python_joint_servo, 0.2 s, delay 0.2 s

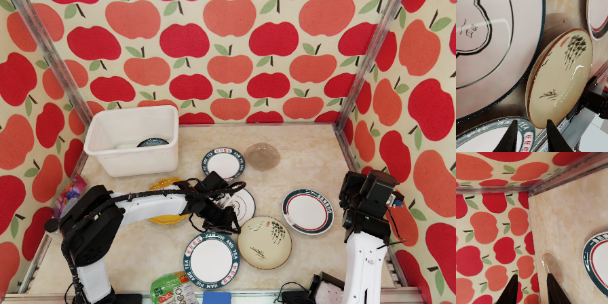R joints -28 48 39 -19 -12 84, 288 -413 220, 86 -22 -46, -45 11 -89, 32. L joints -50 106 68 -28 31 -41, 201 -68 62, -17 -60 -78, -21 -75 62, 33. Camera -140 -54 858, 64 0 -76, -1 -100 -1
right.servo_j([-0.482, 0.835, 0.681, -0.336, -0.211, 1.464])
right.gripper.move(0.032)
left.servo_j([-0.869, 1.854, 1.190, -0.484, 0.540, -0.709])
left.gripper.move(0.033)

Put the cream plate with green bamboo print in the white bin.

right.gripper.move(0.033)
left.servo_j([-0.898, 1.922, 1.188, -0.395, 0.521, -0.744])
left.gripper.move(0.024)
